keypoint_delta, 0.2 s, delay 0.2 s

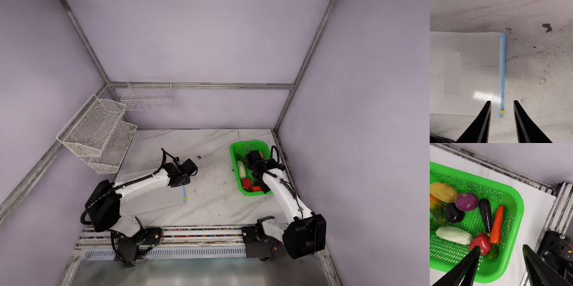R 272 742 338, 40 90 18, 43 -1 -91, 68. L -176 802 378, -13 91 40, 96 2 27, 33. Camera 911, 1 78 63, 100 -2 0

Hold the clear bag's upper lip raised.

R498480515468500512511497528 L497558518497499498506499501
